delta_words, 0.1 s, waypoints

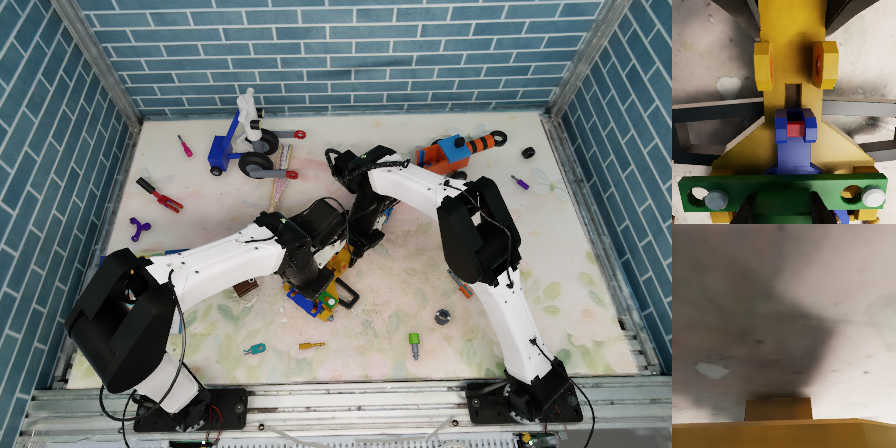R 10 811 397, -32 86 -39, 77 0 -63, 34. L -60 776 323, 10 99 12, 77 -1 -64, 31. Camera 833, -1 86 51, 100 1 0

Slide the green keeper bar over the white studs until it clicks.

R open 10 L right 1 up 1 away 1 open 9
